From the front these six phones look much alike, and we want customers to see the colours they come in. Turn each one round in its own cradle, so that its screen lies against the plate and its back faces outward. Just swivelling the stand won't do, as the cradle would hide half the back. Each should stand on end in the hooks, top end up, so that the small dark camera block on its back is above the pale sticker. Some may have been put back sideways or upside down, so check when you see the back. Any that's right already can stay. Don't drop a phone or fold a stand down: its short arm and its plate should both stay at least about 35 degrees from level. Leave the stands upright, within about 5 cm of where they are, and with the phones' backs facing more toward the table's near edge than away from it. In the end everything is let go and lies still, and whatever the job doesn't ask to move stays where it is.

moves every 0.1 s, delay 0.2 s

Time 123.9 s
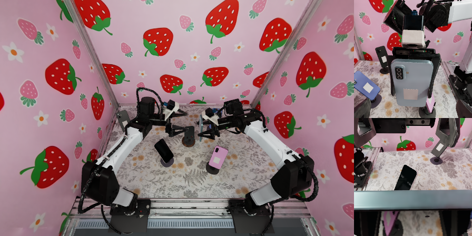C550 R528647355408539501503504600071 L513630354599510500501496400094

R499491496502498503490 L500497499
R499494497
R500495498
R500496499 L500502500
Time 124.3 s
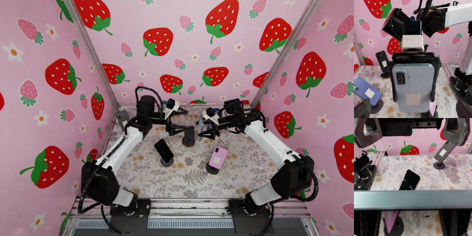C550 R528646354406535498500504600071 L514628353600509499500498400094

R500497499 L500502500
L500502500
L500502500
L500502500
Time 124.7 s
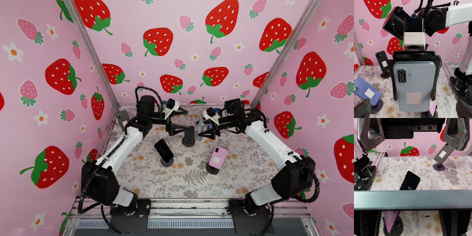C550 R528644353406535499500503600071 L514628353600509499500498400094

hold
hold
hold
hold
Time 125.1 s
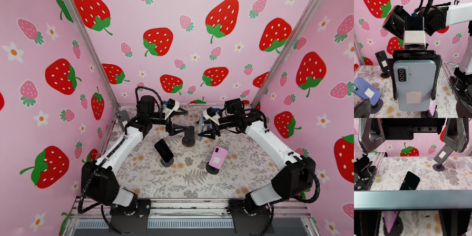C550 R528644353406535499500503600071 L513628353600509499499498400094

hold
L505506501499498500500
L510512502498497501500
L518514502498496500500
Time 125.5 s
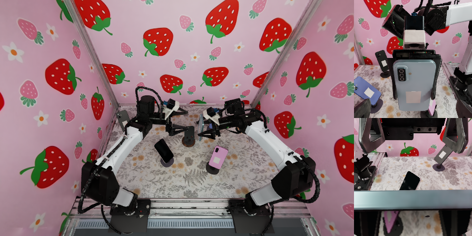C550 R528644353406535499500503600071 L514628353600509499499498400094

L522513503499496500500
L524507506500495499500
L525503508501495499500
L523500509501495499500
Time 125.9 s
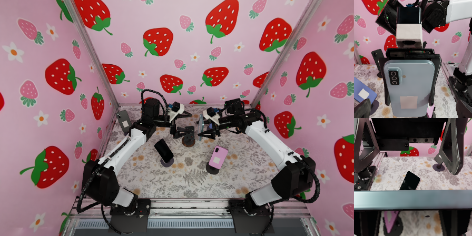C550 R528644353406535499500503600071 L521631351599510499499497400094

L520497509502495498500
L516492510502496498500
L510489510503496497500
L509488509503496497500
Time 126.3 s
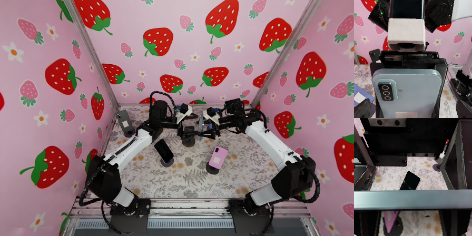C550 R528644353406535499500503600071 L528633351599511499500496400094

L508492507503497498500
L510494506502497498500
L510494506502497498500
L509495505502498498500
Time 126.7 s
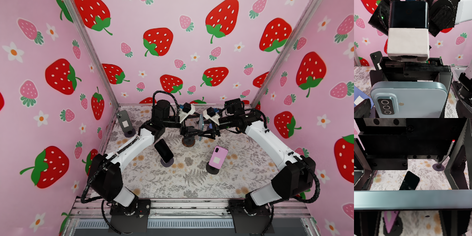C550 R528644354406535499500503600071 L530632352599510500501497400094

L508494504
L505493505502499498500
L503492505502499498500
L502492506502498498500
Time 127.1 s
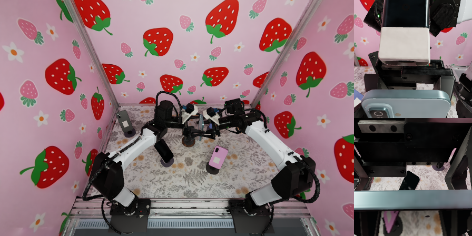C550 R528644354406535499500503600071 L533633351599511500500497400094

L501494505502498498500
L501495505501498498500
L501495505501498498500
L501495504
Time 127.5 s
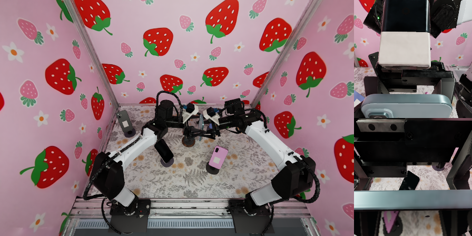C550 R528644354406535499500502600071 L533632352599510500500497400094

L500496503
L500497502
L500498501
hold
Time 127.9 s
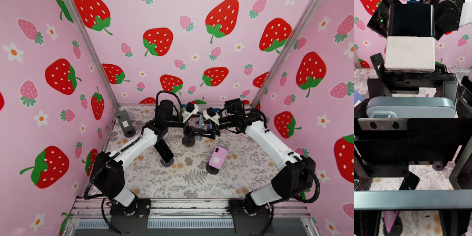C550 R528644354406535499500502600071 L533631352600509501502498400094

hold
L500500500500500500465
L500500500500500500465
L500500500500500500481
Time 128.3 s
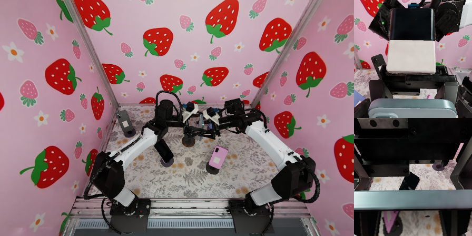C550 R528644354406535499500502600071 L533631353600509502502498400079

L500500499500501500489
L500500499500501500489
L500500499500501500489
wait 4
R500500500499500500526
R500500500499500500526
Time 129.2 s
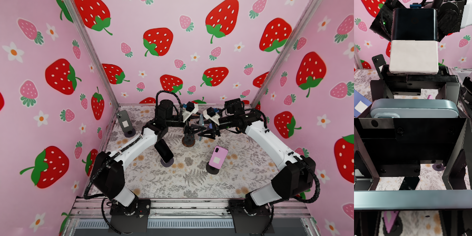C550 R528644354406535499500502600071 L533631353600509502502498400071

R500501500499500500518
R500503499 L499497498
R500504499 L499496499
R501504499 L499496499
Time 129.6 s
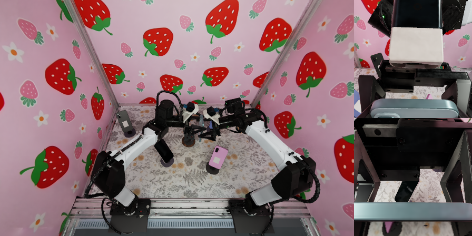C550 R528643354406535500500501600095 L534632353600509501501497400071

R502503499 L499496499
R504503498 L499496499
R507502498 L499496499
R509500498 L499497499
R512498498 L497506500497495503490
R512496497 L495515500494491506490
R513495496 L493519503492485508490
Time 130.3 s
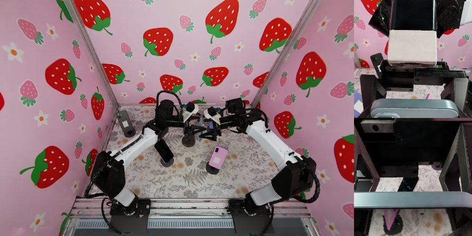C550 R530644354407536500501503600095 L534632353600509501502497400071

R514495496 L493523506491481509490
R516493496 L494526509490477510490
R518493496498497501500 L494528513489474511490
R520493495497498501500 L492529515488473511490
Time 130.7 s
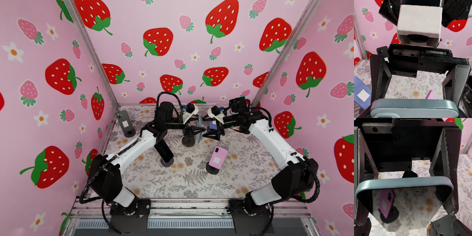C550 R534642354407536501502502600095 L532635353598516514515492401071

R522495494496499501500 L490528516489472512490
R529496487495503501500 L489523517490472511490
R534493482495506501500 L489517517491472510490
R526494482496504501500 L490511514494478507490
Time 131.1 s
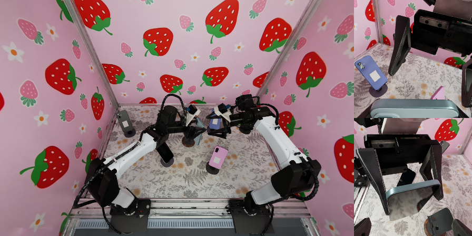C550 R541639355407536503504501600095 L532641356590528533538486409071

R526492476497506502500 L490507515496480506490
R529494475497508502500 L491504515497481505490
R535495475496511502500 L493504514497481505490
R538495476497513502500 L493508514496479506490
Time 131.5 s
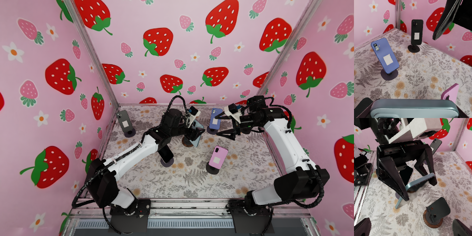C550 R551636351407536512513501599095 L530646359580539546555483418071

R537498475496513503500 L493513516494477508490
R526502479495509503500 L493515515495480507490
R519503483495506503500 L492518516494478508490
R513503486496504503500 L489521516493476509490
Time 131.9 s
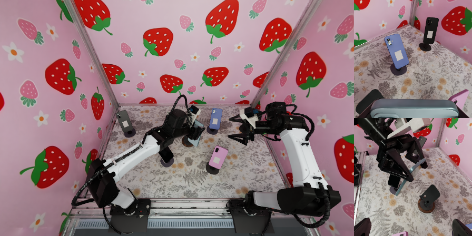C550 R565633346411536529531498595095 L530646361570544556568484428071

R508504489496502503500 L490521517492474510490
R503503490497501503500 L489521517492472510490
R498503491497498503500 L487522517492471511490
R498503493496498504500 L485523516492471511490
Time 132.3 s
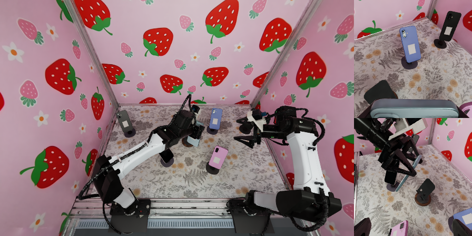C550 R569632344413536533535498594095 L529650364555553564581485444071

R498503495496499504500 L484523515492470512490
R498503496496499504500 L482524514492470512490
R499503497496499503500 L482524513492470513490
R499502498497500502500 L480525512491471513490
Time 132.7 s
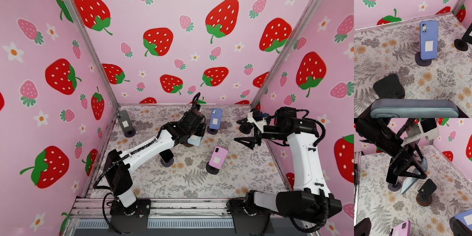C550 R568633342412535532534499594095 L529654368535562570593487465071

L480526510491472514490
L479525507492474514490
L479524503493477513490
L479523501494480513490
